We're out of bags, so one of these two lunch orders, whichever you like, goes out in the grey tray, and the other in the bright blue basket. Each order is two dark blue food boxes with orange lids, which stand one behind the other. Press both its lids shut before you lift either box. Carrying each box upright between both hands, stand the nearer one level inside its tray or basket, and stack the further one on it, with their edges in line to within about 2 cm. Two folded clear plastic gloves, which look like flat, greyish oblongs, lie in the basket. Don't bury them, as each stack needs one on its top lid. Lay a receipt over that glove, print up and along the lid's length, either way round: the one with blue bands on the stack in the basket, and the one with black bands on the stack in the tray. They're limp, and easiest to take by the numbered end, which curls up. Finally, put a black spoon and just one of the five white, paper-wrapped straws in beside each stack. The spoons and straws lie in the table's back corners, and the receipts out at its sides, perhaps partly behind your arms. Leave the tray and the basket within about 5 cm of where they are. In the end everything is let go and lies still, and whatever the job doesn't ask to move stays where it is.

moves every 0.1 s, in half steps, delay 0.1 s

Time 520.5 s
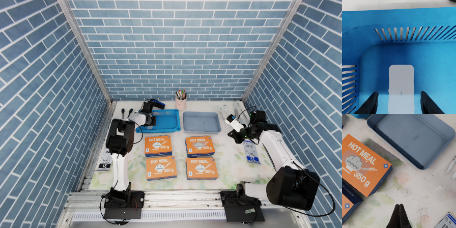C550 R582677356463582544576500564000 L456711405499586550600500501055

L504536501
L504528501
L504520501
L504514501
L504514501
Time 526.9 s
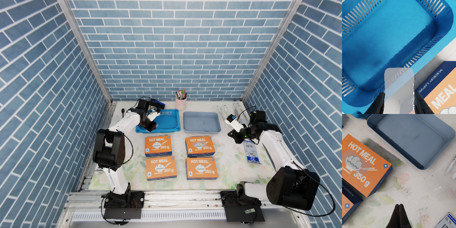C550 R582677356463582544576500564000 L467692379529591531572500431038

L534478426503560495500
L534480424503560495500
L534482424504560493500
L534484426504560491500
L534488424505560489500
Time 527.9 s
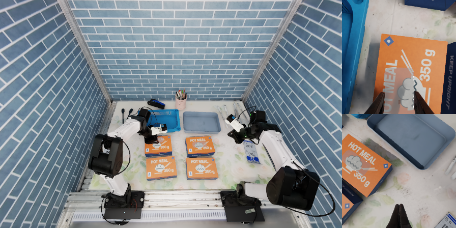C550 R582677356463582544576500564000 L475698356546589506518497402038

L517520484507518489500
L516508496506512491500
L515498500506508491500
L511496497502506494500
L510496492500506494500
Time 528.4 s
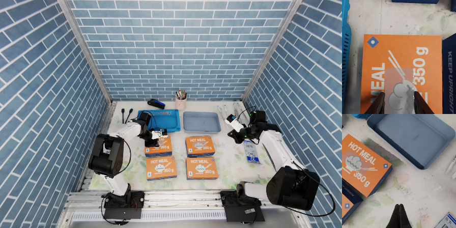C550 R582677356463582544576500564000 L476701355548588506512501401038

L508494492499504496519
L509496490499504496519
L507496489499504496512
L506494493
L503492497
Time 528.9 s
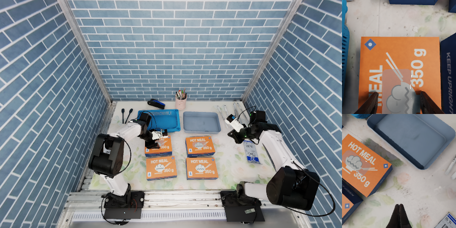C550 R582677356463582544576500564000 L477702355549587505510500401055

L501494498
L501482498
L499472498
L498452499
L499432504
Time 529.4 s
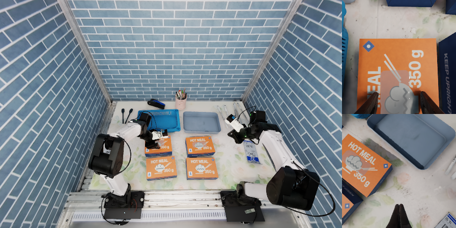C550 R582677356463582544576500564000 L477701354550587504509499400055

L502436509
L500454506
L498476499
L498486499
L499484504
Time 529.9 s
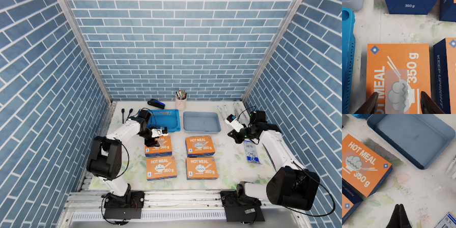C550 R582677356463582544576500564000 L477695354550587504509499400055

L498484506
L500484506
L500488506
L499492504
L499496504
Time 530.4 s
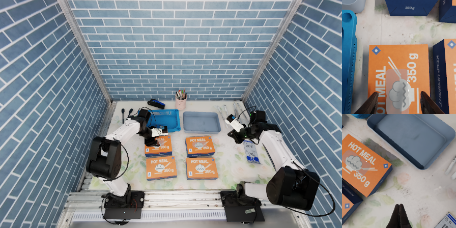C550 R582677356463582544576500564000 L477693354550586505509501400055

hold
hold
hold
hold
R473506491502490499500 L484496481502496499488
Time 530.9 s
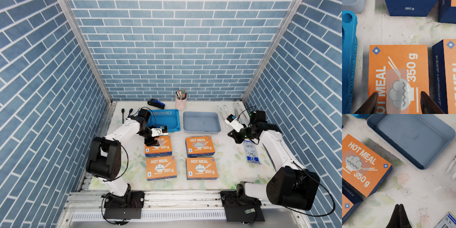C550 R582677356463582544576500564000 L477693354550586505509500400055

R445514480503482497500 L471492461505494495488
R444514477503482497500 L470494455505496495493
R439516472503482495500 L464502447508496494482
R439514474505482495500 L464510441508496492482
R429518471506480493500 L461516428507496489491
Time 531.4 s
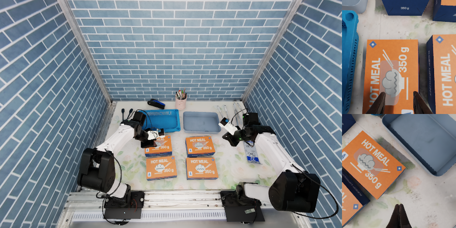C550 R572679352459582539568499573000 L472690347552585511512506401031

R426520468506478493500 L461512428509498488483
R427520471506480493500 L462510432512500487483
R428518473506482493500 L462516430512500487491
R428518475508482494500 L464524424509500488490
R428518475508484494500 L467528421505502489490
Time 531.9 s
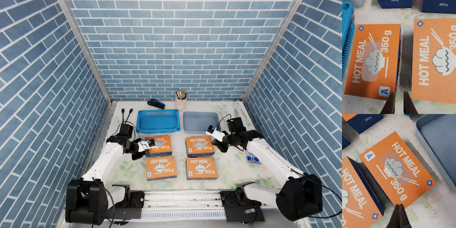C550 R554684344455584531551495586000 L462690333556580523519515403001

R430518476508484494500 L467532419503504490500
R429518478507484496500 L477550428498506491500
R427520479507484496500 L487568432496508493500
R427524479505482495500 L494578436493510494500
R425528478506482493500 L503574457495508495500
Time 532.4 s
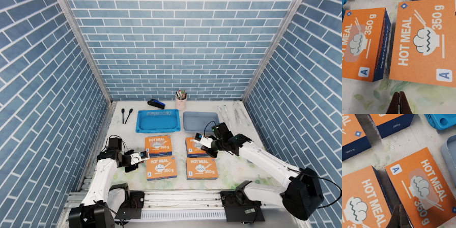C550 R539687338453584526536492593000 L455697322557578526521518404000

R427526479506482493500 L512568476499508496500
R425524478508482494500 L519566492502508494500
R422520482507484496500 L515546500503504495500
R418514483509482498500 L510528503
R414508488511482499500 L508512502
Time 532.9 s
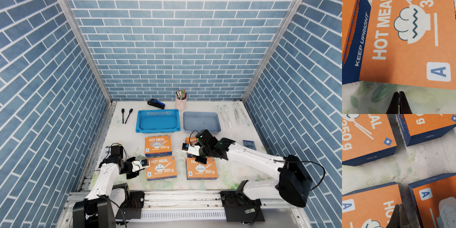C550 R525694329455588517518490598000 L456708318558578524517517403000

R418512491512484501500 L509510498
R425520495510486503500 L508512492495500495500
R436526498510490503500 L509512488493500494500
R448520503507494504500 L507510489495500497500
R459514508509498506500 L506506491
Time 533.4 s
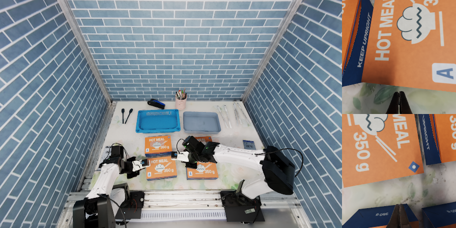C550 R512701324456589513505488599000 L456708319559577525517519403000

R468512512509502506500 L503504497
R476514512507502506500
R483518510505502503500
R488520505
R491524504
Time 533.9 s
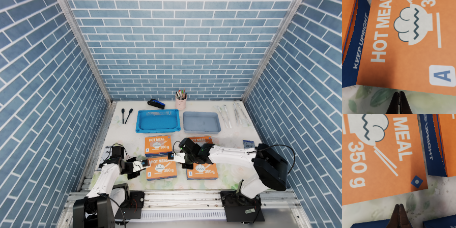C550 R508704325454588515504486599000 L457709318560577524517517403000

R494526500
R496528499
R496524499
R498516499
R498512499
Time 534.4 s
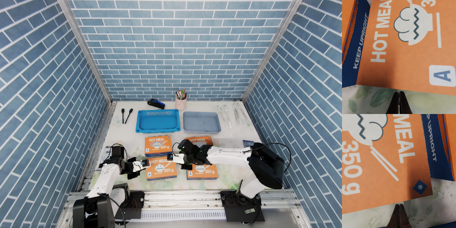C550 R507707326454587515504485599000 L457709318560577524517517403000

R500510500
R501510498
R502512499
R502510499
R502506501
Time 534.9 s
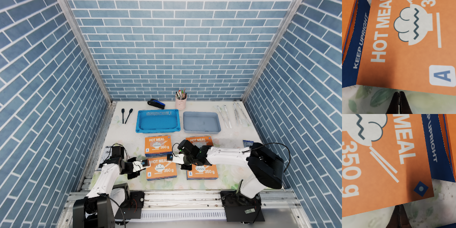C550 R506708325454587516504485599000 L457709318560577524517517403000

hold
hold
hold
hold
R495500488500496500500 L505500495500504500500
R489500479500494500500 L513500491500510500500
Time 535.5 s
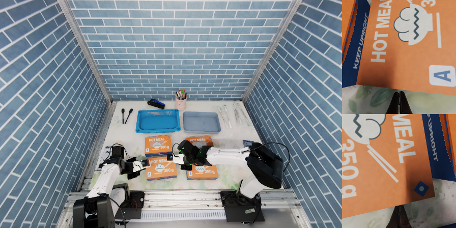C550 R506708325454587516504484599000 L457709318560577524517517403000

R486500474500490500500 L518500488500514500500
R486500474499492502500 L520500487500514500500
R490500483499494502500 L515500489500510500500
R491498485 L511500490500508500500
R482486497500496506500 L507498496499504498500
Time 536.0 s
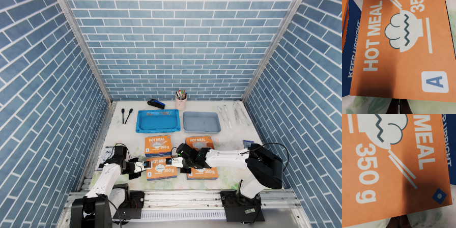C550 R505709321454588514500484599000 L460709317561577521510518402000

R476478506501498513500 L506496500500500494500
R473474508501496513500 L506490500500500494500
R469468507500496515500 L509486498500500492500
R470466505500496515500 L509484498500500492500
R472462505500496515500 L509482498500500494500
R471462507500496515500 L509482496498502493500
R472462505500496515500 L509482496498502493500
R472462505500496515500 L509482498498500493500
R472462505500496515500 L509482498500500494500
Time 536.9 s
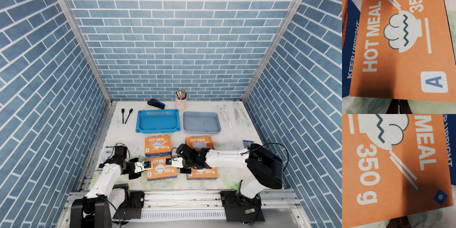C550 R505709321454588514500484599000 L460709317561577520510518402000

R471462507502496515500 L508482500500500494500
R471462507502496515500 L508482500500500494500
R471462507502496515500 L507484504500500494500
R471464507503496513500 L507484506502502494500
R473466508505498514500 L508486508504502493500
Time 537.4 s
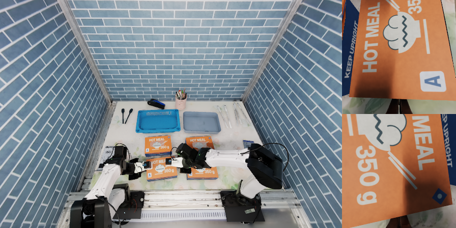C550 R505708321454588513500485599000 L460708315561577519511515402000

R476470506505498514500 L506488510506502493500
R474470504504496516500 L509488506506502493500
R470468503504496516500 L511486505504504491500
R470464503505496514500 L512476503504504491500
R472458503503496513500 L512468503504504491500
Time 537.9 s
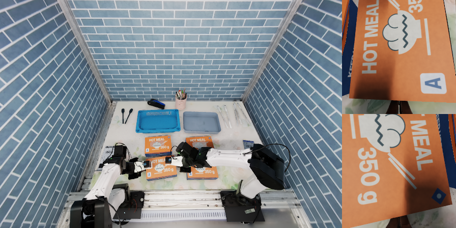C550 R504706322452587514500485599000 L460707316561577519511516402000

R473452501503496513500 L514462502504504491500
R475448502503496513500 L515458500504504491500
R475458500503496511500 L513470497502504492500
R473470499503496511500 L514480495500504492500
R474480497503496511500 L514488493498504491500
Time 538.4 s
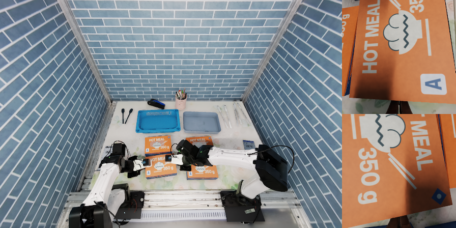C550 R504701322452587514501484599000 L459702317560577521512517402000

R473482499503496511500 L514492495500504492500
R473482499503496511500 L513490497500504492500
R473482499503494511500 L513490497500504492500
R473482499503494511500 L515490498500504492500
R473482499503496511500 L515490498502504492500
R487472488499494504500 L516470488496506491500
R497462479495492497500 L517450475492508492500
R497440479494492498500 L515426481494508492500
R497428481496492499500 L516418486498508493500
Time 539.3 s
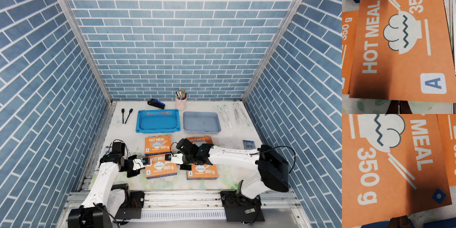C550 R504697322453587513500485599000 L460698316561577519512515402000

R491428496497492503500 L511422507501506496500
R485432511497492505500 L508428527503506497500
R476456535500492508500 L505450553506506500500
R468478552501494511500 L502472571508506502500
R464502553499494510500 L501492575510506503500
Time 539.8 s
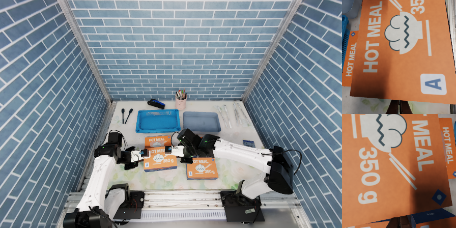C550 R504682327451586515502484599000 L459683322561577521511518402000

R460514560499494510500 L502496581511506505500
R455512569503494513500 L500496589513506505500
R455506563504494516500 L502492579513506505500
R456504567504494516500 L503494583514506504500
R455506569503494513500 L505498586511508505500
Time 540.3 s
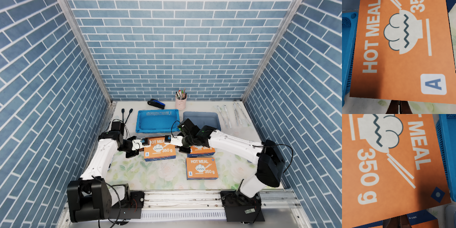C550 R502682341450585518506483598000 L458683336559578520510518402000

R457508553501494513500 L507498570509508504500
R456510557503494513500 L508500574509508504500
R458512557501494513500 L507500576509508504500
R458512549499494512500 L510500567507508504500
R457514555501494513500 L510502573509508504500
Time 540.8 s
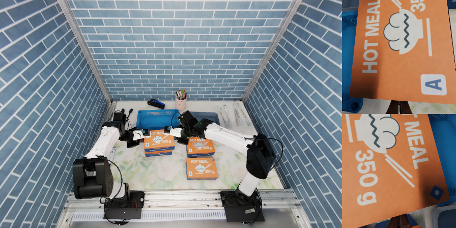C550 R501682355449583522511481598000 L456683351558579521509519402000

R457516555499494512500 L511502575509510506500
R460516543499492512500 L513502563507510506500
R458518551497492512500 L515504570507510506500
R458522551497492510500 L515504570505512505500
R459522539496492509500 L516504558505510505500
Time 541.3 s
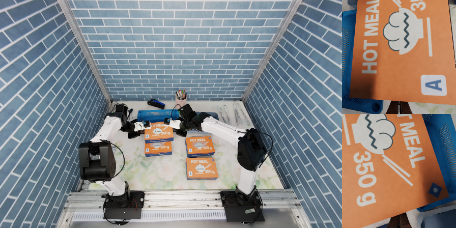C550 R500682369447580527517479596000 L455683365556580523509521403000

R461530537492492506500 L519508561503512505500
R464536536490492506500 L519510561500512506500
R464536526490490506500 L519508553500512506500
R464544526488492505500 L523510556501512504500
R464550526487492503500 L523510556500512506500
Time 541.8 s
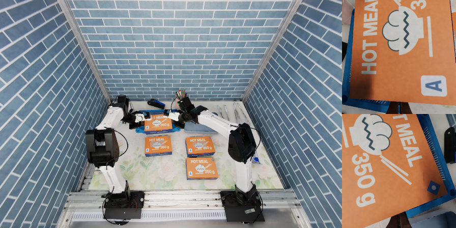C550 R498682383446578531522477595000 L454683380554581523507523403000

R464548520487490503500 L522510549500512506500
R462550525487492503500 L526510558503512505500
R462554525486492505500 L528512559500514506500
R462552517487490503500 L528510553500512506500
R460554520488490505500 L531516558503512505500
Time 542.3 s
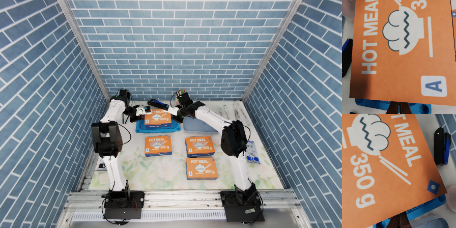C550 R497683398445576535526476593000 L452683396552582525506525403000

R455556521490490506500 L533520556505512505500
R454556519490490506500 L533518556505512505500
R451576512494490509500 L535546546505512503500
R451592500494488509500 L538566530505512503500
R452586487494486507500 L539562516503512503500
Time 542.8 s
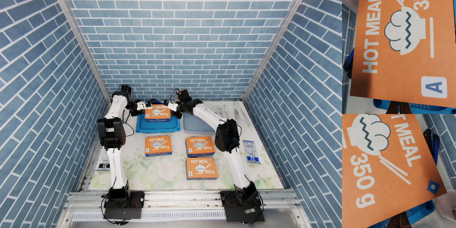C550 R496686407445574538529474592000 L451685406551582527505528404000

R452594479494486507500 L539568510503512503500
R454596470492486506500 L540570504503512503500
R455592466490486506500 L541566500501512502500
R458584462489486503500 L542560497501512502500
R458576462489486503500 L540550496501512502500
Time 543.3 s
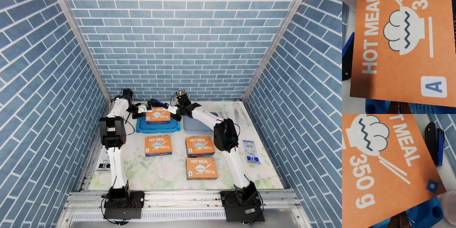C550 R496695409444573539530473592000 L451694407551582527505528404000

R461576461489486503500 L541548492499512502500
R461576459487486503500 L541542492499512502500
R462578457485486502500 L542542490498512501500
R464580456485486500500 L542544488498512501500
R465582454484486500500 L543546486496512501500
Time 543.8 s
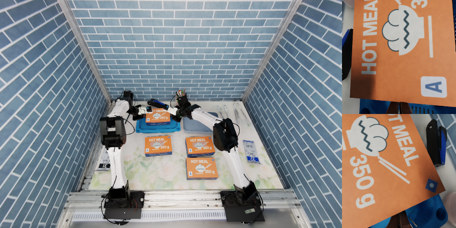C550 R496697409444573540530473592000 L451697407550582527505528404000

R465582454484486500500 L543544486496512501500
R464576456485486500500 L542538488498512501500
R464570456485486500500 L542532490498512501500
R464566456485486500500 L542530490498512501500
R464564456485486500500 L542528490498512501500
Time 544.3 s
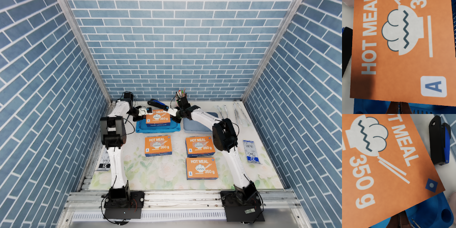C550 R496700409444573539529474592000 L451700406550582526505527404000

R464564456485486500500 L542528490498512501500
R464564456485486500500 L542528490499512502500
R464564456485486500500 L542528490499512502500
R464564456485486500500 L542528490498512501500
R464564456485486500500 L542526490499512502500
R464564456485486500500 L542526490499512502500
R460566463489486503500 L540532498500512500500
R456568470491486504500 L536538505502512501500
R455576474491486504500 L535548507502512501500
R455580474491486504500 L535552509501512502500
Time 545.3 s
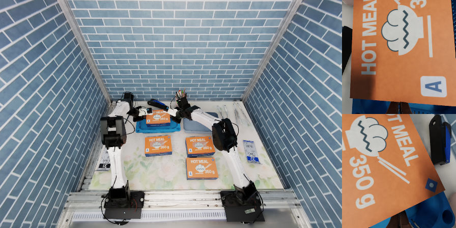C550 R496701409444573539530474592000 L451702407550582526505527404000

R459582469489486503500 L534550503501510502500
R463580461487486501500 L534548496499510502500
R466582454485486500500 L535546491499510502500
R470592447482486497500 L535550486498510501500
R470590447482486497500 L535548484496510501500
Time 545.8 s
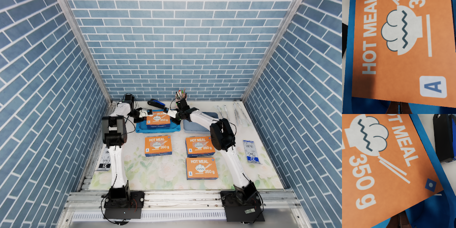C550 R496707411444573539530474592000 L451707408550583526504528404000

R469586444482486497500 L536544482494510500500
R499590454479494493500 L510542486494506507500
R527594466477500486500 L484542490492500514500
R555598473474508479500 L461542492493496519500
R558598474475510477500 L456542493493496521500
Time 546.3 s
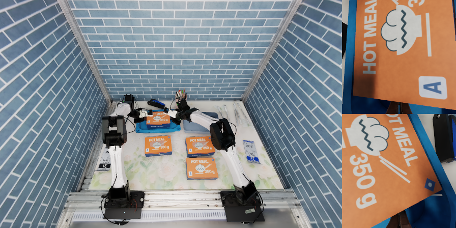C550 R496707411443573539530474592000 L451707408550582526504528404000

R560582476477510477500 L454530492493496519500
R557568473478508480500 L456518493493498519500
R556536477480506480500 L453494496494498515500
R555506479484506483500 L453474496496498514500
R550476482487504486500 L458466493496496509500
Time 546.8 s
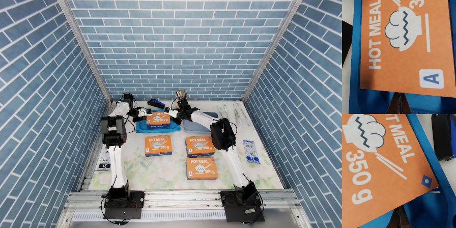C550 R497707411443573538530475592000 L449703409550583527504528404000

R542448488492504490500 L464464489494498507500
R533442492496502491500 L472464489496498507500
R532458490496504491500 L476464490497498505500
R534504482489504487500 L476486488496498507500
R537544477482506481500 L476498488495498511500
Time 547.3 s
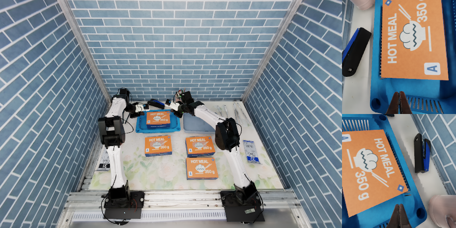C550 R497686414438565544530469590000 L447692409554580527505529404000

R539564477478506480500 L474508489496498514500
R539568479478506480500 L472508495498498514500
R538566481480508480500 L472508497500498515500
R538564483480508480500 L471508499500498515500
R537562485482508481500 L473508499500496515500
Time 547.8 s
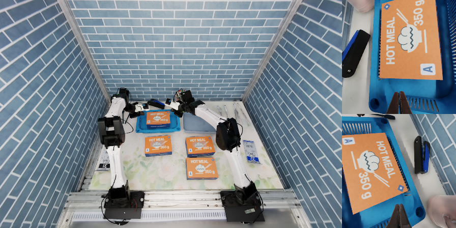C550 R498686413439567542530470591000 L447692408554580526505528404000

R531556485484506483500 L478508498500496515500
R522548487487504486500 L484506500499496512500
R513540489490502491500 L490504497500498508500
R504530491493500494500 L495502497
R500520494
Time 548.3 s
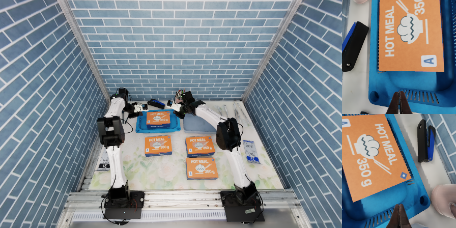C550 R502691411445573540531473591000 L444693408549583527505528404000

R496512499
R496510501 L503504497
R496510501 L502504499
R496508501
R496506501
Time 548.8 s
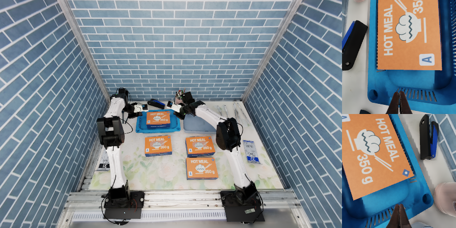C550 R502693411446575539530474592000 L444693408548583526504528404000

hold
R498496501
R498494501
R498494501
R498494501
R498494501
R498496501
R498496501
R497490470504496499500 L502498478501500496500
R495484441508490494500 L500496452502500492500
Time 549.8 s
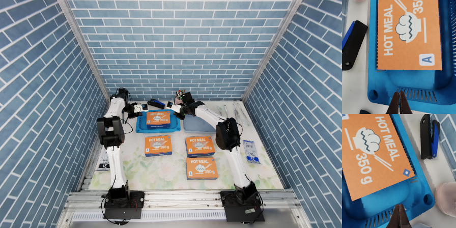C550 R502694411446575539530474592000 L444694408548583526504528404000

R497476433508490492500 L500494446504500491500
R488438429518486494500 L500482446511502488500
R487416432528486497500 L499478450516502488500
R495420424528486495500 L502484436514502487500
R499434450524490496500 L503488457513502489500
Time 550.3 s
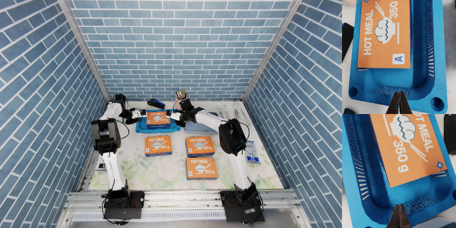C550 R502697395448578534521473594000 L444694394552581526507526404000

R499448450524490494500 L505492458513502489500
R502462443523490491500 L508496454513502489500
R506470421521488489500 L509502434512502487500
R499460442520490493500 L506496452511502488500
R498460446524492496500 L507494456513502489500
